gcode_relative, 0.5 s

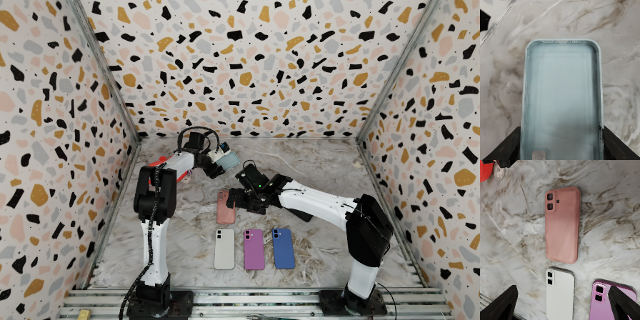R 292 51 124, 27 40 -87, 1 -91 -42, 93. L 525 145 61, 42 -49 -76, -84 -53 -13, 75. Camera -136 61 893, 64 -1 -77, -1 -100 1

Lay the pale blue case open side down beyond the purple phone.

T1 G91 G1 X-28.4 Y-43.8 Z35.9 A17.1 B3.5 C4.3 S94.0
T2 G91 G1 X-51.1 Y-20.1 Z29.0 A-1.7 B-14.3 C-11.9 S64.5
